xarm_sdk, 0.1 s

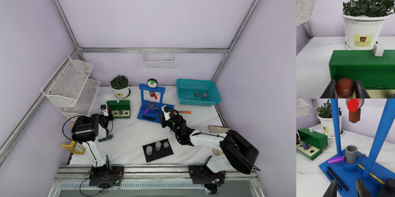R 327 -36 158, 81 52 -26, 54 -84 0, 29. L 417 359 81, 98 2 -17, 1 -100 -1, 28. Camera -117 57 869, 63 -1 -77, -1 -100 0
right.set_servo_cartesian([326.8, -36.3, 158.0, 179.2, -74.7, 33.5])
right.set_gripper_position(270)
left.set_servo_cartesian([417.5, 358.8, 80.8, -176.3, -79.9, -2.9])
left.set_gripper_position(257)

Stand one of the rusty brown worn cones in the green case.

right.set_servo_cartesian([326.7, -36.4, 157.8, 179.1, -74.6, 33.5])
right.set_gripper_position(262)
left.set_servo_cartesian([416.9, 358.3, 77.3, -178.6, -79.1, -0.6])
left.set_gripper_position(160)
